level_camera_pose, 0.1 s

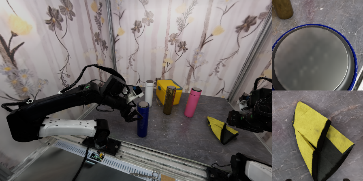R 487 381 368, 28 75 60, 90 0 -43, 50. L 5 350 418, 75 62 25, 32 1 -95, 100. Camera 536, 0 48 88, 100 0 0
R622595342528575560590500457050 L501588355575562525532501405100

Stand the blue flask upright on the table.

L507591357580553528533500406100
